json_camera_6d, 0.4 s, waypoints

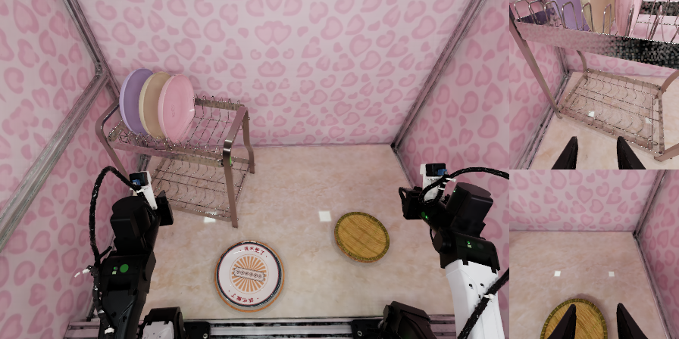R 423 59 730, -2 -41 91, 100 -2 1, 35. L -262 70 706, -14 -49 86, 99 -12 9, 39. Camera 895, -1 -64 -77
{"right": {"position": [0.423, 0.059, 0.730], "rotation": [-0.015, -0.913, -0.408, 1.000, -0.021, 0.009], "gripper": 0.035}, "left": {"position": [-0.262, 0.070, 0.706], "rotation": [-0.063, -0.863, -0.501, 0.988, -0.123, 0.088], "gripper": 0.039}}

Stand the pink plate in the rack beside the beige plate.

{"right": {"position": [0.423, 0.059, 0.731], "rotation": [-0.016, -0.912, -0.409, 1.000, -0.022, 0.011], "gripper": 0.037}, "left": {"position": [-0.262, 0.067, 0.707], "rotation": [-0.060, -0.863, -0.501, 0.989, -0.120, 0.088], "gripper": 0.040}}
